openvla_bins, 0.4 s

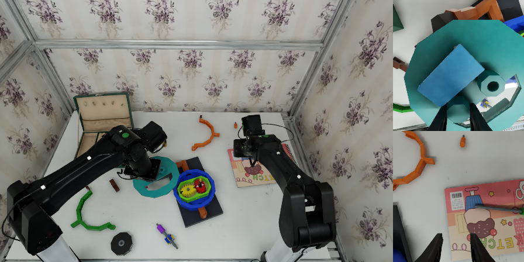R 184 75 906, -1 15 99, 100 3 1, 34. L -161 155 772, 4 53 85, 98 15 -13, 26. Camera 867, 2 -65 -76

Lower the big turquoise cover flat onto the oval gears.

128 128 128 128 128 128 96 174 126 131 128 137 139 0
